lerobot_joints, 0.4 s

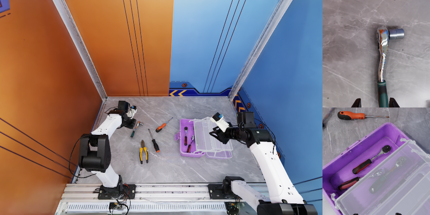R joints -2 59 61 -59 -30 -38, 251 -231 235, 50 48 -72, 70 -71 1, 34. L joints -4 96 70 -40 5 17, 388 269 106, 38 -10 -92, -35 -94 -4, 26. Camera -126 57 880, 65 0 -76, 0 -100 0
{"right_j1.pos": -1.9, "right_j2.pos": 59.3, "right_j3.pos": 61.1, "right_j4.pos": -58.6, "right_j5.pos": -29.8, "right_j6.pos": -37.8, "right_grip.pos": 37, "left_j1.pos": -3.6, "left_j2.pos": 96.3, "left_j3.pos": 69.7, "left_j4.pos": -40.1, "left_j5.pos": 5.2, "left_j6.pos": 17.0, "left_grip.pos": 28}

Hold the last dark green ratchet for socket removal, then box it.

{"right_j1.pos": -1.9, "right_j2.pos": 59.7, "right_j3.pos": 61.2, "right_j4.pos": -58.6, "right_j5.pos": -31.5, "right_j6.pos": -37.8, "right_grip.pos": 38, "left_j1.pos": -3.5, "left_j2.pos": 95.1, "left_j3.pos": 68.2, "left_j4.pos": -40.0, "left_j5.pos": 7.7, "left_j6.pos": 18.0, "left_grip.pos": 28}
